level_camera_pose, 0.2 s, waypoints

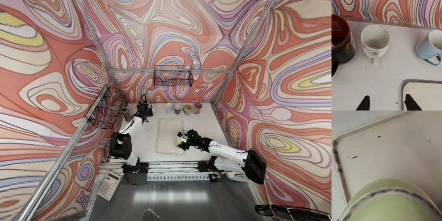R 131 799 302, -61 73 29, 45 2 89, 80. L -154 714 570, 13 65 75, 98 -20 1, 45. Camera 903, 0 77 63, 100 -1 0
R533700326439573529545502589080 L461678393513565575598480501045

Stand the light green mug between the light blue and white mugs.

R530687329426564522545523586038 L468669381531557576589455497046
